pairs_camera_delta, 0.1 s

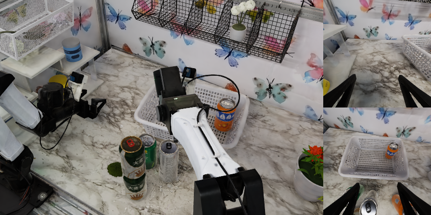R 70 14 853, 25 2 97, 95 20 -25, 84. L -244 -38 1095, 56 -35 75, 82 36 -44, 93. Camera 823, 0 -73 -69

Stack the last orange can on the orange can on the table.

R: position x=+25 y=-21 z=+27 rotation rx=+0.9 ry=-0.4 rz=+1.1 grip=+1 | L: position x=+0 y=+0 z=+0 rotation rx=+0.0 ry=+0.0 rz=+0.0
